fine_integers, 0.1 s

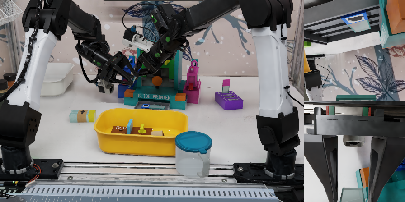R 356 40 141, 39 61 -69, 91 -36 20, 26. L 374 66 109, -23 -84 -49, 91 -37 20, 36. Camera -704 -27 467, 93 2 -37, 3 -100 0
35632,3982,14115,-21278,-15840,-10724,2566,37414,6569,10936,19257,11425,-9417,3601

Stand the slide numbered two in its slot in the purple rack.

35631,3982,14115,-21278,-15840,-10724,1856,37260,7655,11338,19561,11257,-9266,4040
